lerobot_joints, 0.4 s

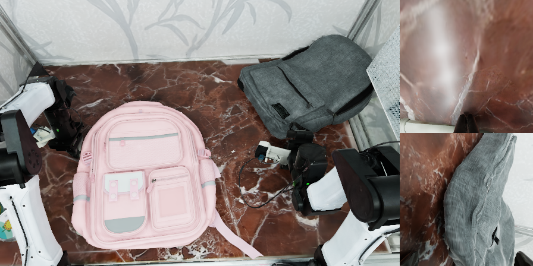R joints 3 106 17 68 8 -87, 376 -304 50, 92 -9 -37, 37 -3 93, 90. L joints 7 136 104 -77 -3 -79, 365 362 13, -33 1 -95, 94 -8 -33, 0. Camera -7 -26 789, 48 0 -87, -4 -100 -2
{"right_j1.pos": 3.3, "right_j2.pos": 106.3, "right_j3.pos": 17.0, "right_j4.pos": 68.2, "right_j5.pos": 7.5, "right_j6.pos": -87.2, "right_grip.pos": 97, "left_j1.pos": 7.5, "left_j2.pos": 135.7, "left_j3.pos": 104.4, "left_j4.pos": -77.0, "left_j5.pos": -3.2, "left_j6.pos": -78.7, "left_grip.pos": 0}

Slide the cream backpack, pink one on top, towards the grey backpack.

{"right_j1.pos": 3.3, "right_j2.pos": 106.3, "right_j3.pos": 17.0, "right_j4.pos": 68.2, "right_j5.pos": 7.5, "right_j6.pos": -87.2, "right_grip.pos": 98, "left_j1.pos": 2.4, "left_j2.pos": 132.0, "left_j3.pos": 100.4, "left_j4.pos": -72.9, "left_j5.pos": 5.5, "left_j6.pos": -83.2, "left_grip.pos": 0}
